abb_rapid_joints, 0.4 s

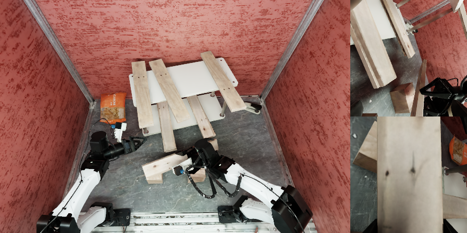R joints 41 69 39 -9 -22 -69, 222 -35 157, 31 73 -61, 74 22 64, 63. L joints -5 63 35 1 52 -40, 288 143 228, 47 -84 -28, -29 -44 85, 93. Camera -99 -18 1005, 56 0 -83, -3 -100 -2
T_ROB_R: MoveAbsJ [40.7,69.3,38.6,-9.3,-21.6,-69.5], vmax, fine, tool0;
T_ROB_R: g_MoveTo 63.1;
T_ROB_L: MoveAbsJ [-5.5,63.3,35.4,0.7,51.5,-40.1], vmax, fine, tool0;
T_ROB_L: g_MoveTo 93.2;

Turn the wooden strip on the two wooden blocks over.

T_ROB_R: MoveAbsJ [34.4,68.2,30.4,18.4,-33.9,-82.0], vmax, fine, tool0;
T_ROB_R: g_MoveTo 46.5;
T_ROB_L: MoveAbsJ [-11.1,66.1,28.2,20.4,57.6,-63.5], vmax, fine, tool0;
T_ROB_L: g_MoveTo 92.6;
